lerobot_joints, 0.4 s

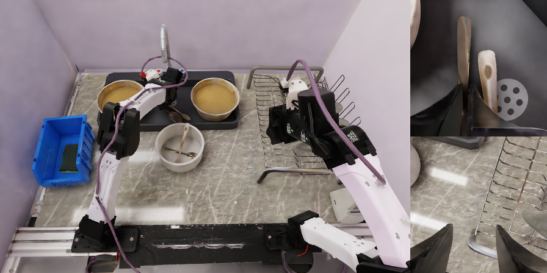R joints 20 59 70 -53 3 4, 257 -218 278, 73 21 -65, 27 -96 -1, 50. L joints -22 143 118 -41 -39 -58, 547 175 28, 54 46 -71, 70 -72 6, 9. Camera -121 9 860, 51 -3 -86, -2 -100 2
{"right_j1.pos": 20.5, "right_j2.pos": 59.4, "right_j3.pos": 70.0, "right_j4.pos": -52.8, "right_j5.pos": 2.6, "right_j6.pos": 3.7, "right_grip.pos": 60, "left_j1.pos": -21.6, "left_j2.pos": 142.8, "left_j3.pos": 117.5, "left_j4.pos": -40.8, "left_j5.pos": -38.8, "left_j6.pos": -58.3, "left_grip.pos": 11}

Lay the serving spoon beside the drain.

{"right_j1.pos": 20.5, "right_j2.pos": 59.4, "right_j3.pos": 70.0, "right_j4.pos": -52.8, "right_j5.pos": 2.6, "right_j6.pos": 3.7, "right_grip.pos": 61, "left_j1.pos": -21.8, "left_j2.pos": 142.8, "left_j3.pos": 117.3, "left_j4.pos": -40.3, "left_j5.pos": -39.5, "left_j6.pos": -58.3, "left_grip.pos": 24}
